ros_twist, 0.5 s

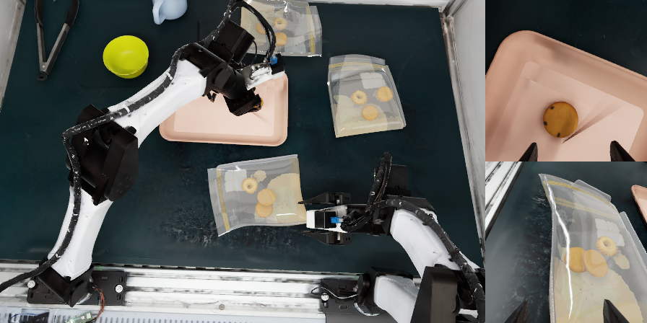R 154 -168 66, 9 87 -48, 97 3 23, 56. L 434 -47 65, 18 -44 -88, -92 -39 0, 55. Camera -23 -38 918, 33 1 -94, 3 -100 0

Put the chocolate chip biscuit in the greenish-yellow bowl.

right_twist: {linear: {x: 0.000, y: -0.001, z: 0.009}, angular: {x: 0.00, y: 0.00, z: 0.00}}
right_gripper: {position: 0.056}
left_twist: {linear: {x: 0.018, y: -0.005, z: -0.023}, angular: {x: 0.00, y: 0.00, z: 0.02}}
left_gripper: {position: 0.055}
